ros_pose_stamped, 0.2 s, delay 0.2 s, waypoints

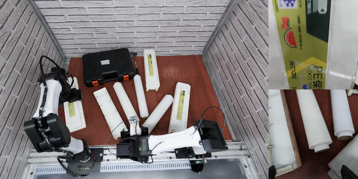R 109 35 112, 73 14 -67, 15 -99 -5, 97. L 267 378 145, 5 4 -100, 31 -95 -2, 88. Camera -98 44 878, 51 -3 -86, -4 -100 1
right_pose: {position: {x: 0.1092, y: 0.0345, z: 0.1117}, orientation: {x: -0.913, y: -0.057, z: -0.401, w: 0.053}}
right_gripper: {position: 0.0965}
left_pose: {position: {x: 0.2669, y: 0.3779, z: 0.1450}, orientation: {x: -0.987, y: -0.159, z: -0.026, w: 0.014}}
left_gripper: {position: 0.0878}

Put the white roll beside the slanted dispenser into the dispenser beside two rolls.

right_pose: {position: {x: 0.1470, y: -0.0269, z: 0.1317}, orientation: {x: -0.938, y: 0.112, z: -0.329, w: 0.001}}
right_gripper: {position: 0.0972}
left_pose: {position: {x: 0.2702, y: 0.3772, z: 0.1430}, orientation: {x: -0.988, y: -0.154, z: -0.027, w: 0.009}}
left_gripper: {position: 0.0468}
